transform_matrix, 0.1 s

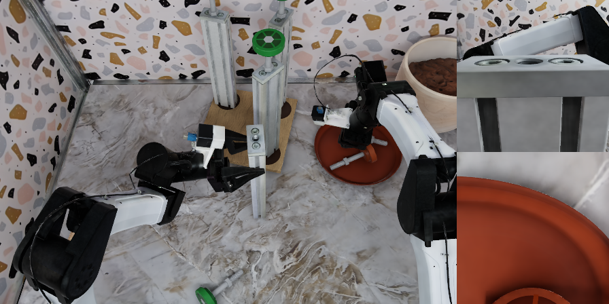R 550 -225 32, 26 13 -96, 95 -22 23, 58. L 353 6 247, 7 -98 16, -100 -8 0, 61. Camera 0 -10 853, 51 10 -85, 6 -100 -8
right matrix: 0.181 0.948 0.264 0.550 0.966 -0.222 0.134 -0.225 0.186 0.230 -0.955 0.032; gripper: 0.058
left matrix: -0.014 -0.997 0.075 0.353 0.162 -0.076 -0.984 0.006 0.987 -0.001 0.162 0.247; gripper: 0.061

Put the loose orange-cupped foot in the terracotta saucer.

right matrix: 0.180 0.947 0.265 0.550 0.966 -0.221 0.135 -0.223 0.187 0.232 -0.955 0.035; gripper: 0.074
left matrix: -0.013 -0.997 0.074 0.353 0.162 -0.075 -0.984 0.006 0.987 -0.001 0.162 0.247; gripper: 0.020
